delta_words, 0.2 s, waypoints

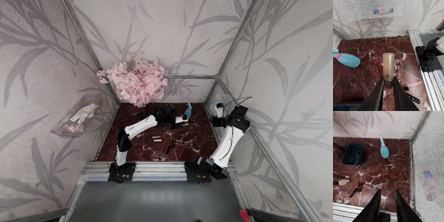R 345 551 379, -11 74 66, 99 5 11, 30. L 133 647 387, 78 62 1, -3 6 -100, 19. Camera 899, 1 77 64, 100 -2 0

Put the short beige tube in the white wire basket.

R left 27 down 18 near 7 tipnear 3 ccw 1 tipleft 7 open 16 L right 0 tipaway 0 close 13
